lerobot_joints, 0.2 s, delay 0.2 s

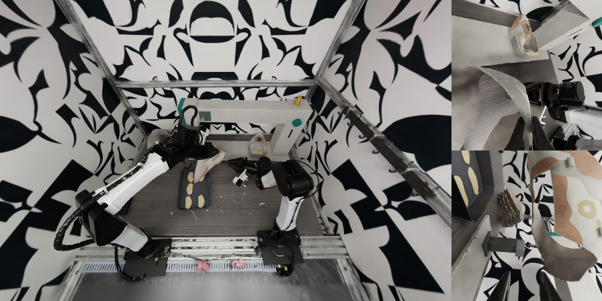R joints 9 111 35 81 -62 -92, 354 -99 153, 32 95 2, -12 2 99, 28. L joints -36 94 90 -32 18 -37, 343 -27 277, 39 -71 -59, -33 -70 63, 6. Camera -71 -41 802, 62 -5 -78, -7 -100 1
{"right_j1.pos": 9.1, "right_j2.pos": 110.8, "right_j3.pos": 34.5, "right_j4.pos": 80.8, "right_j5.pos": -61.8, "right_j6.pos": -92.1, "right_grip.pos": 31, "left_j1.pos": -36.0, "left_j2.pos": 94.4, "left_j3.pos": 89.7, "left_j4.pos": -31.5, "left_j5.pos": 18.5, "left_j6.pos": -36.6, "left_grip.pos": 7}

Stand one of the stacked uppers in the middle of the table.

{"right_j1.pos": 11.1, "right_j2.pos": 109.4, "right_j3.pos": 35.5, "right_j4.pos": 75.6, "right_j5.pos": -62.7, "right_j6.pos": -103.2, "right_grip.pos": 32, "left_j1.pos": -36.6, "left_j2.pos": 96.7, "left_j3.pos": 90.5, "left_j4.pos": -29.9, "left_j5.pos": 19.8, "left_j6.pos": -37.6, "left_grip.pos": 0}
